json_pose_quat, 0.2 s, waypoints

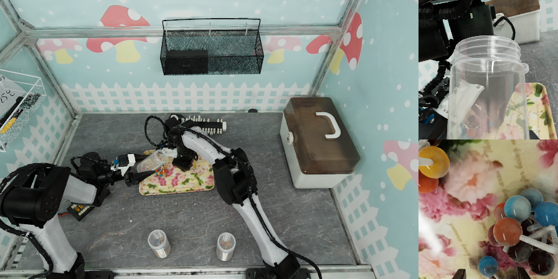R 411 1 32, 9 6 -99, 94 -34 7, 34. L 348 118 139, 32 -94 -5, -92 -30 -26, 54. Camera -123 -80 864, 63 -2 -78, -2 -100 1
{"right": {"position": [0.411, 0.001, 0.032], "rotation": [0.002, 0.816, 0.575, 0.055], "gripper": 0.034}, "left": {"position": [0.348, 0.118, 0.139], "rotation": [0.322, 0.528, -0.496, 0.609], "gripper": 0.054}}

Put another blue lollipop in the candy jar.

{"right": {"position": [0.414, 0.003, 0.026], "rotation": [-0.001, 0.816, 0.575, 0.051]}, "left": {"rotation": [0.322, 0.528, -0.496, 0.610], "gripper": 0.013}}
